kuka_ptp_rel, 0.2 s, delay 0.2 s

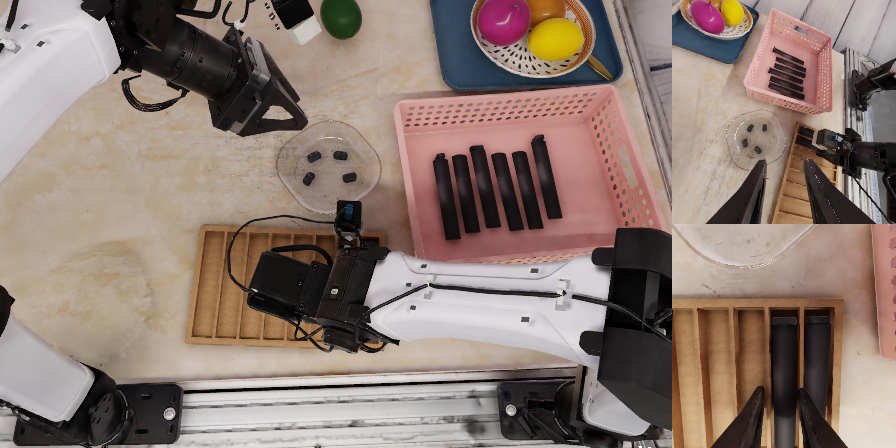R joints 72 105 62 -43 19 73, 159 -8 32, 35 -2 -94, -5 -100 1, 31. L joints -21 100 90 -59 44 37, 322 57 219, -1 -73 -68, -92 -27 30, 33. Camera -5 16 710, 36 -2 -93, -1 -100 1

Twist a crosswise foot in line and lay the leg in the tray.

R: PTP_REL {A1 -2.83, A2 -6.17, A3 1.85, A4 -6.39, A5 -0.23, A6 -4.68}
R: GRIP(29.8)
L: GRIP(33.2)
